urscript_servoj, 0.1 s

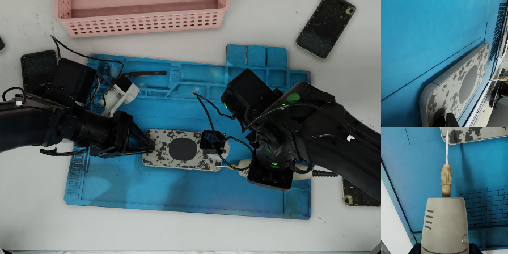R joints 40 90 59 -61 0 -35, 186 -140 75, -3 -3 -100, 97 -24 -3, 35. L joints -21 107 42 -8 52 -23, 243 71 21, -10 -80 -59, -6 -58 81, 0. Camera -5 -6 859, 32 0 -95, 0 -100 0
servoj([0.6924, 1.5751, 1.0213, -1.0713, -0.0066, -0.6148]) # right
rq_move(152) # right
servoj([-0.3618, 1.8593, 0.7417, -0.1415, 0.9115, -0.4074]) # left
rq_move(255) # left

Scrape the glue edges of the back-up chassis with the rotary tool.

servoj([0.5675, 1.4868, 0.9413, -0.9488, -0.0821, -0.7021]) # right
rq_move(255) # right
servoj([-0.3603, 1.8653, 0.7403, -0.1361, 0.8719, -0.4137]) # left
